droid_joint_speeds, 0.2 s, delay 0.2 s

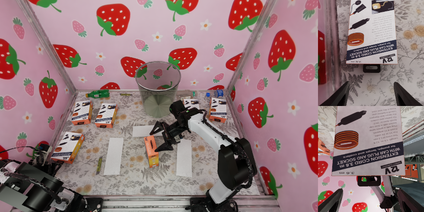R joints 25 95 73 -56 -56 106, 236 -40 197, -24 80 -54, -96 -28 2, 89. L joints 67 77 40 -45 34 74, 171 474 77, 56 -10 -82, -17 -99 0, 72. Camera -116 -57 885, 63 0 -77, -1 -100 0

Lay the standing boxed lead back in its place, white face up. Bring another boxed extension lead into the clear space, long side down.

[0.00, 0.03, 0.03, -0.05, 0.00, -0.04, 0.07, 0.00, 0.00, 0.00, 0.00, 0.00, 0.00, 0.24]
